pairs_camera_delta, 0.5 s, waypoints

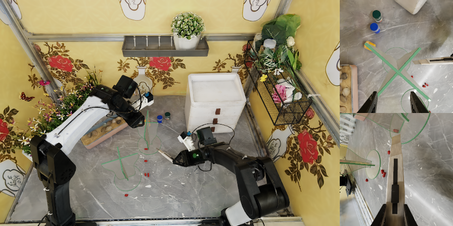R 32 216 876, -76 35 55, 62 12 77, 25. L -133 33 849, 31 39 87, 63 60 -49, 43. Camera 894, 1 -64 -76

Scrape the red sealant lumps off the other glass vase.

R: rotation rx=+0.0 ry=-0.1 rz=+0.0 grip=-25 | L: position x=-4 y=-2 z=+14 rotation rx=+5.1 ry=+23.8 rz=+28.8 grip=+1
